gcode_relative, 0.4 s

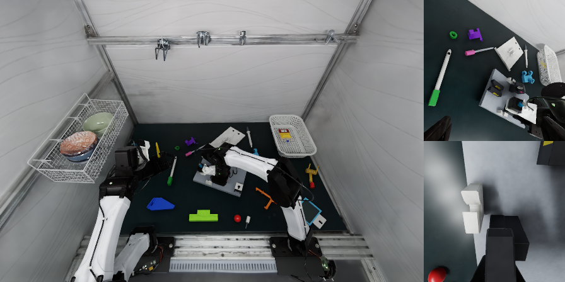R 264 0 79, 1 -1 -100, 94 -34 1, 14. L 265 242 257, 72 -40 -56, 4 -79 61, 95. Camera -134 37 862, 65 1 -76, 0 -100 -1

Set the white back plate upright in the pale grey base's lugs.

T1 G91 G1 X-9.6 Y-9.4 Z0.3 A0.0 B-0.1 C4.7 S0.0
